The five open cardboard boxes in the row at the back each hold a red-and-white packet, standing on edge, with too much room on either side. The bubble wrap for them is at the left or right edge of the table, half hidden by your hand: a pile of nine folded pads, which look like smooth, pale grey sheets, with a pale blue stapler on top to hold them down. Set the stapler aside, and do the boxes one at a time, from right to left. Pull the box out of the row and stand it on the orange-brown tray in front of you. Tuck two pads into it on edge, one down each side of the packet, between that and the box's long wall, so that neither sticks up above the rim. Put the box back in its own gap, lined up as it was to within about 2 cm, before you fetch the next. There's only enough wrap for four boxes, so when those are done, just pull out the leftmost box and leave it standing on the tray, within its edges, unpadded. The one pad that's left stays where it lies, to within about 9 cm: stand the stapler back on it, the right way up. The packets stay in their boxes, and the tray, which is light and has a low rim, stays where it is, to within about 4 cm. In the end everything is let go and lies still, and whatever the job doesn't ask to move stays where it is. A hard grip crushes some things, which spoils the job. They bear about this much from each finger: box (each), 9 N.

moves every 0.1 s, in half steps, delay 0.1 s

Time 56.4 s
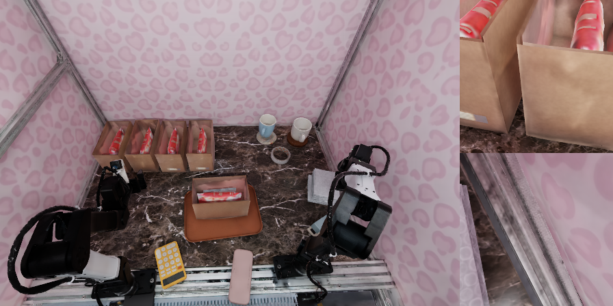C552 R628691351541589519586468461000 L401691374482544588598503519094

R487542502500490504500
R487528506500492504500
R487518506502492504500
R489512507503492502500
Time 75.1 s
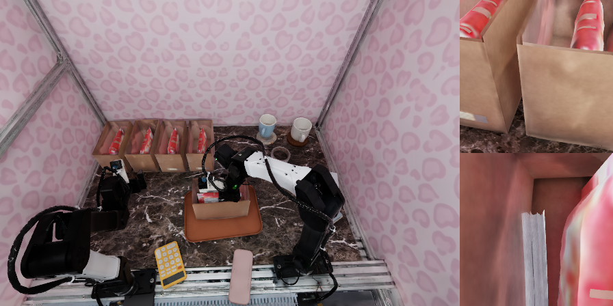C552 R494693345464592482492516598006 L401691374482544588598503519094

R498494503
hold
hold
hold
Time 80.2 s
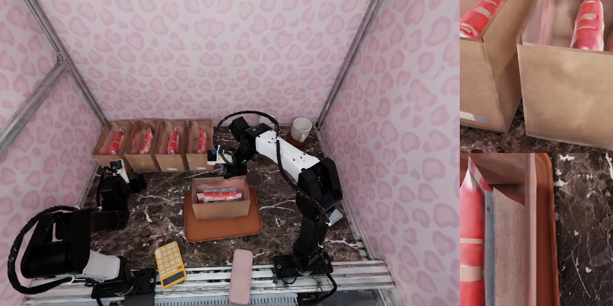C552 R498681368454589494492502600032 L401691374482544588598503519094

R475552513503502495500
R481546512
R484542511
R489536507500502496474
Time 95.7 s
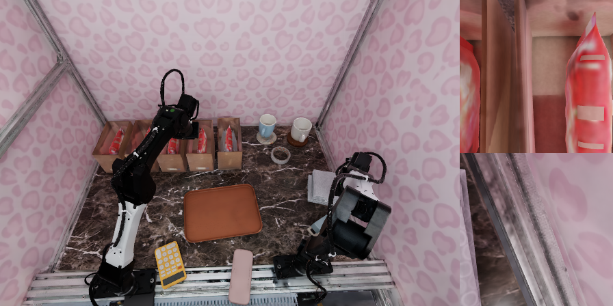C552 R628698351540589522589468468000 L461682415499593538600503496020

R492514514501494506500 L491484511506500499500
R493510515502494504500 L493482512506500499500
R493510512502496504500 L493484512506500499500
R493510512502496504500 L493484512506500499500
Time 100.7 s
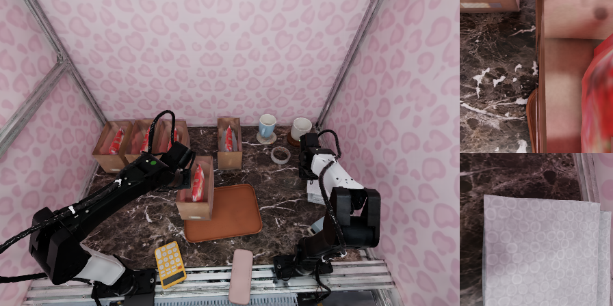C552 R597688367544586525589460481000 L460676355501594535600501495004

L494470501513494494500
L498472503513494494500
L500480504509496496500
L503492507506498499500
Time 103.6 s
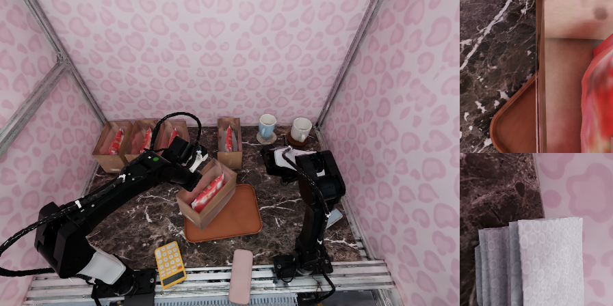C552 R589694373585550514552416484053 L478675356527593526569500428004

R532518494496496488500 L582488478496592491500
R549512485493496489500 L583494472494592491500
R562502479493498489500 L584496467493590493500
R562492475495500490500 L579506471494576491500
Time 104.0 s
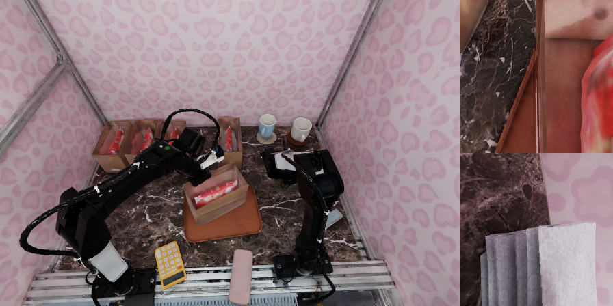C552 R592698373585550515552415486053 L488675357535592517541502409004

R556490471493500489500 L576514472496566491500
R538480469488500488500 L550528472495544490500
R526470469486502489500 L531534479495526490500
R516458477489502491500 L517538480492514490500
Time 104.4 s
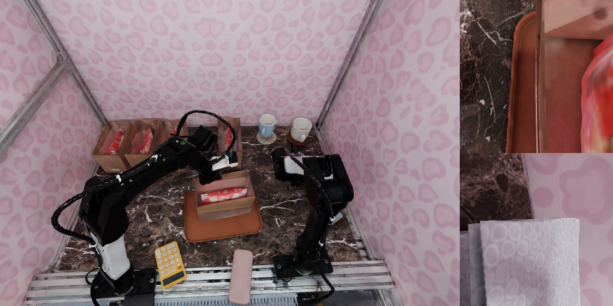C552 R599696370586549514551415486053 L497679357538592509515504401004

R515452479492502490500 L512546477489510491500
R514458485494502491460 L510544473486508492500
R513468487494502491460 L508540472485508493500
R515480483492502490471 L510534473485508493500
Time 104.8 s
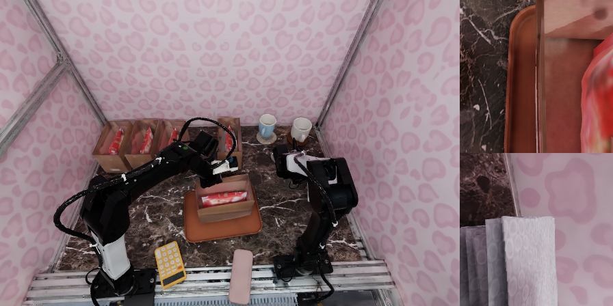C552 R599690370586549515551415486014 L497686357538592509514504401004

R514482481489502491491 L508532472485508493500
R515470476485502491500 L506524471485508493500
R514460473483502490500 L506518468485508493500
R507436474477496495500 L506512471485508493532
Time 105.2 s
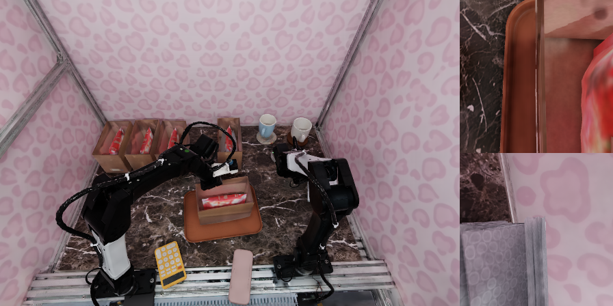C552 R599688369586549514551415488006 L497689357538592509514504401004

R498418473474488500500 L504510470485508493532
R456414468463462515507 L490504459479508499517
R415424462453438527500 L472498450476508504500
R379438452446418535500 L456468449479510504500
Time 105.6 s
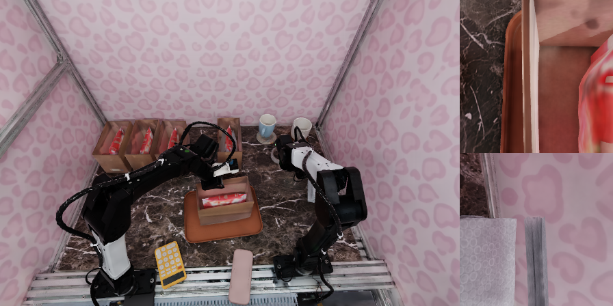C552 R594672369580555522557418501006 L498688355540592506512501401035

R367448446441408539500 L448434454483510501500
R366454443441406539500 L434402459492512486505
R365456440441406539500 L426382457500512474505
R358460441444404538500 L399398428501516463500
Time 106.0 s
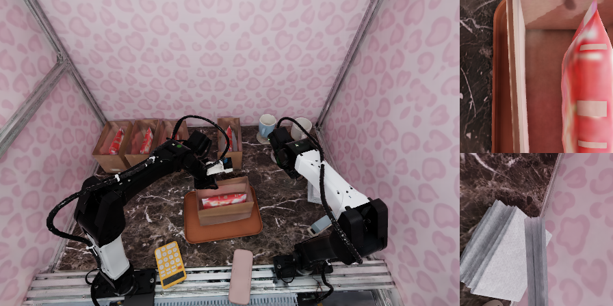C552 R575661367555573541563432538006 L492680354542591503510499401038

R351464441448404538500 L377430398500518458500
R339472441450406540500 L362458377494518456500
R332480441454406540500 L366464375494518456500
R324496443454408537500 L383464393497516458500
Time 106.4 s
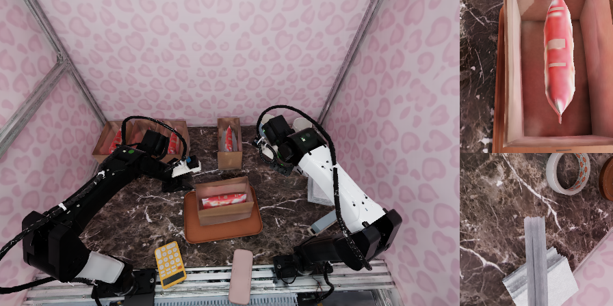C552 R550651364516588545547454575006 L469667344558581509510504401040

R322512442456410534500 L400468403498512461500
R322518442457414532500 L433480426495510471500
R323516440458416533500 L457488443492506479500
R342514447462424528500 L486494458492506483500
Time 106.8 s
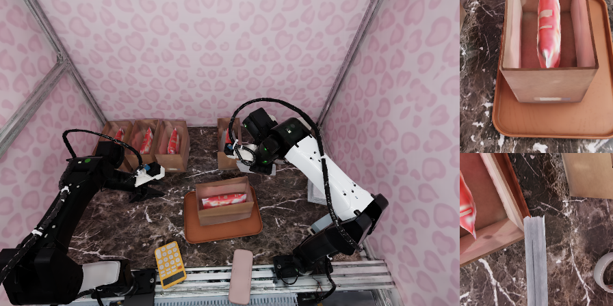C552 R517650358479594526511476596006 L449663337567573515513509401040

R360514453466432524500 L501496468490504486500
R402518468474452515500 L506498471488502488500
R435520479481470507500 L509498470486502489500
R470518484486484501500 L511498471486502489500
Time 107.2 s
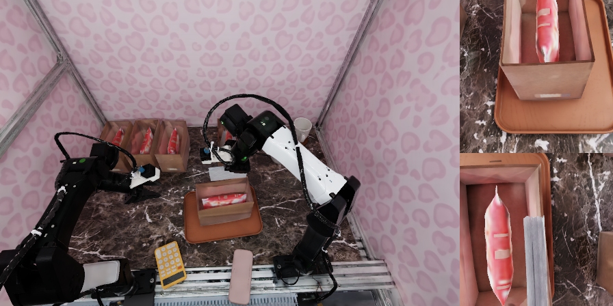C552 R498651355465593509487485598006 L448663336568572515511510401040

R485516486488490500500 L509498470486502489500
R492518486489492498500 L509498470486502489500
R494520487489494498500 L509498470486502489500
R496520488490494496500 L509498475487500490500
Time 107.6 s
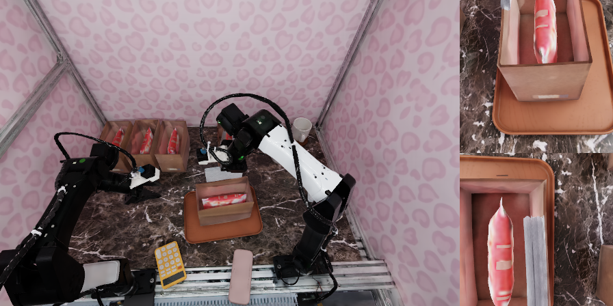C552 R497651355463593508485485598006 L449662335569571513511508401040

R496520488490496496500 L507498481491500492500
R497520489490496496500 L505498489495500497500
R498518492490498496500 L501496494
R499514494495498497500
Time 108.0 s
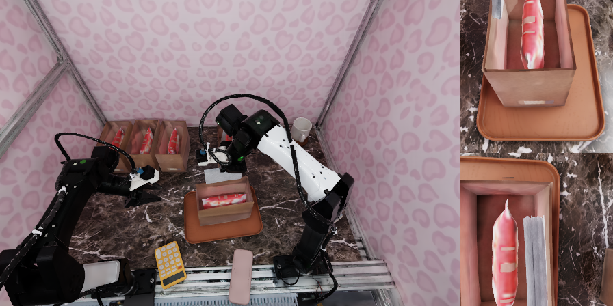C552 R496652354464593505483488598006 L449662333572569510511503401040

R500508496
R502504497
hold
hold
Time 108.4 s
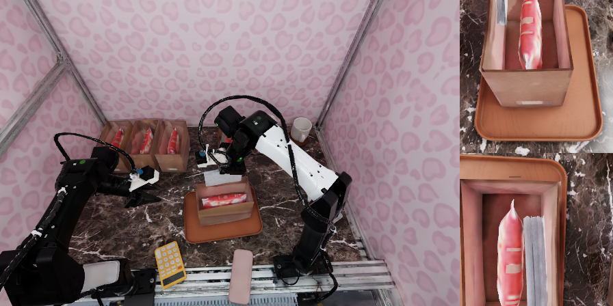C552 R496654354465594503483490598006 L450662332572569510511503401040

hold
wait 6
R493504512504500505500
R484512523507500507500
R479534534510500511500
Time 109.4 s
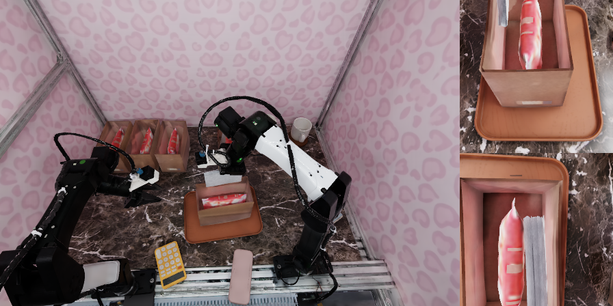C552 R496655354465594503482491598006 L450662332572569510511503401040

R477548542512502512500
R482562536510502511500
R484560530512502512500
R489556526512502512500
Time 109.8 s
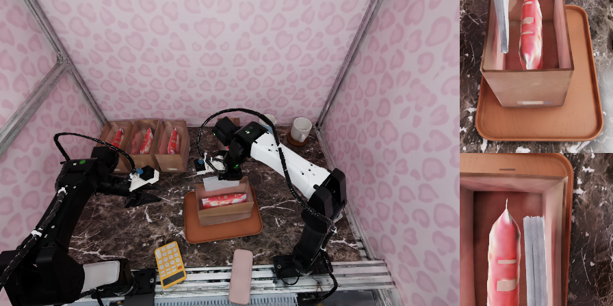C552 R494668355466594502481491598006 L450662332572569510511503401040

R490552524512502512500
R489548526510502514500
R490546527509502512500
R491544525510502511500
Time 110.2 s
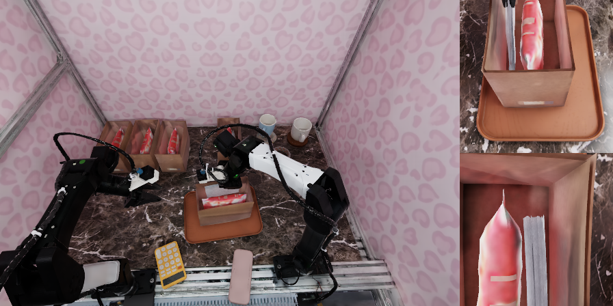C552 R494681355467594502481491598006 L449662333572569510511504401040

R491542523508502510500
R496538514503502507500
R501534510501502503500
R501518510
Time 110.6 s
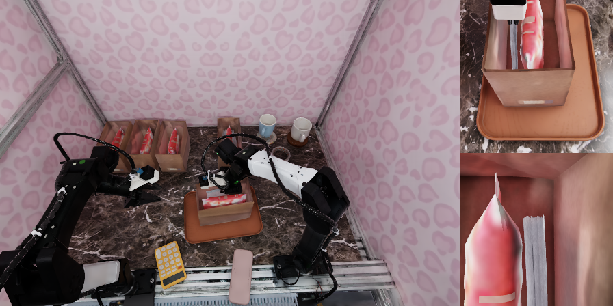C552 R495690355466594502481491598006 L449662333571569510511504401040

R500510512
R497504512
R497502512
R500502512
